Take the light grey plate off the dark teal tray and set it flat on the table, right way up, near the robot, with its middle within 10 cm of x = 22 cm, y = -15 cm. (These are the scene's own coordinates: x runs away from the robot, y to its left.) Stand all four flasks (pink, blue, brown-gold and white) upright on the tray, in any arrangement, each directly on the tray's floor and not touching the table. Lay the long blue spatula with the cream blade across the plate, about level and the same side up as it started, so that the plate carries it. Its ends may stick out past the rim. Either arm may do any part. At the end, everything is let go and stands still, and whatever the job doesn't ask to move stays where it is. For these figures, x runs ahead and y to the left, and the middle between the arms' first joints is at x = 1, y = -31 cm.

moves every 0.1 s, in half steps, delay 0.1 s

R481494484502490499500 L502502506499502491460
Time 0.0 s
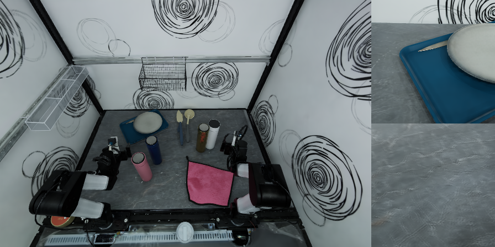C549 R570696384507544590599508488094 L408690376490525596599503510094

R464490467503482498500 L503504510498504484460
R443482455505474497500 L503508518499504474460
R429476455508468497500 L503506525498506467469
R418476460507466495500 L508500531499506464479
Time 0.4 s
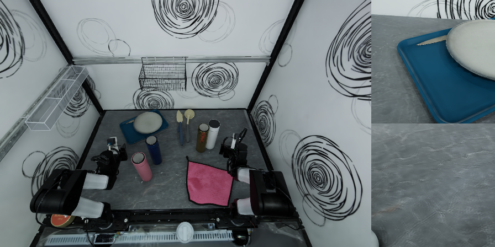C549 R566694379502542591600508494094 L408692376492528596599497510038

R418484460505466497500 L510494532499508461494
R416486461502468496500 L512498531498508460500
R419488462503468498500 L511504526497508461500
R419488462503470498500 L511508526494508460500
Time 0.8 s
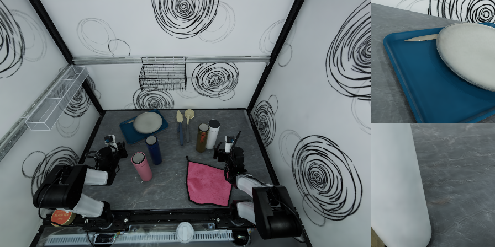C549 R552690373486538591599507512094 L408693380498530595598479508025

R419490462503470498500 L511504526494508460500
R420490464503472498500 L511502529494506460500
R423488464503472498500 L511502529494506460500
R427490463503474498500 L510506527492506461500
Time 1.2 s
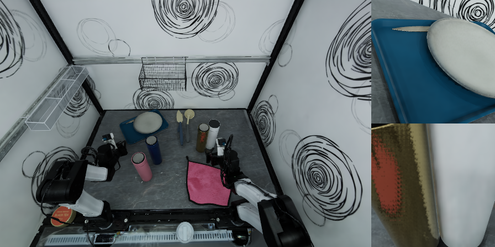C549 R536687367468535588595507532094 L410695384506533594591460508025

R429488462505476497500 L509506526491506463500
R429488462505476497500 L509504526491506463500
R432488463505478497500 L511504526491506463500
R434486466506480498500 L510506527489506461500
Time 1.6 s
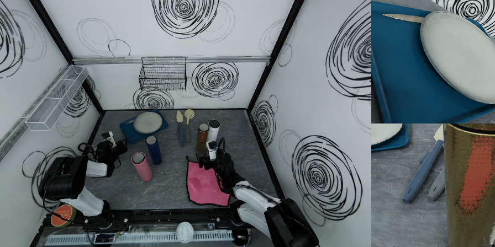C549 R523685360454533582588506547094 L410696388513536592583446509025

R434484466507480500500 L510508525488506462500
R434480466508480501500 L509508526486504463500
R434474469510480503500 L509506526486504463500
R430470471511480505500 L509508526486504463500
